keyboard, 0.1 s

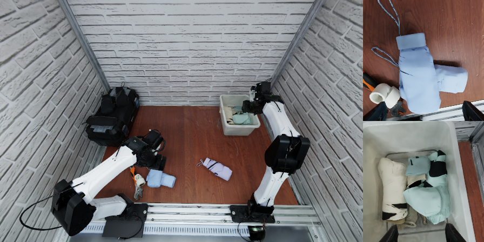R 394 643 602, 7 81 58, 99 0 -12, 53. L -143 722 288, 11 99 11, 98 -8 -20, 85. Camera 861, -1 78 62, 100 1 0

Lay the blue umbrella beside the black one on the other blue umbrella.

L> r2 e1 x1
